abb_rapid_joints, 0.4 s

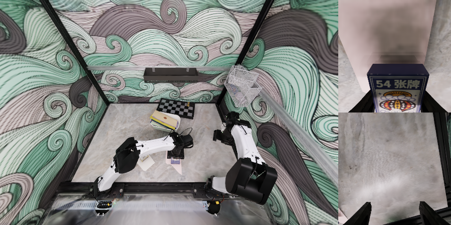R joints -19 82 67 -67 0 0, 255 -395 144, 14 -5 -99, -33 -94 0, 69. L joints -64 133 109 -65 1 -62, 190 -107 36, -1 -3 -100, -5 -100 3, 61. Camera -59 -63 801, 65 0 -76, 0 -100 0
T_ROB_R: MoveAbsJ [-19.4,82.4,66.8,-66.6,0.3,0.4], vmax, fine, tool0;
T_ROB_R: g_MoveTo 69.2;
T_ROB_L: MoveAbsJ [-64.1,133.1,108.8,-64.9,1.3,-62.1], vmax, fine, tool0;
T_ROB_L: g_MoveTo 60.9;

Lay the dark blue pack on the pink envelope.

T_ROB_R: g_MoveTo 69.8;
T_ROB_L: MoveAbsJ [-63.3,133.5,106.0,-62.6,0.5,-63.0], vmax, fine, tool0;
T_ROB_L: g_MoveTo 43.7;
